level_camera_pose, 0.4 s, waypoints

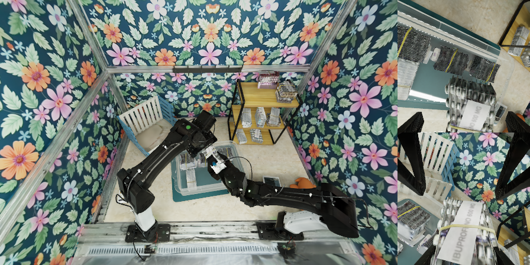R 70 665 393, -41 19 89, 77 -46 45, 56. L 22 627 431, 22 90 37, 80 -39 46, 87. Camera 885, 0 77 63, 100 0 0
R517666348459519589577454545056 L505657358522590537580461546087

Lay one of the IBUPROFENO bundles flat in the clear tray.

R517664348459516590579456543042 L506654357526588540579456544087
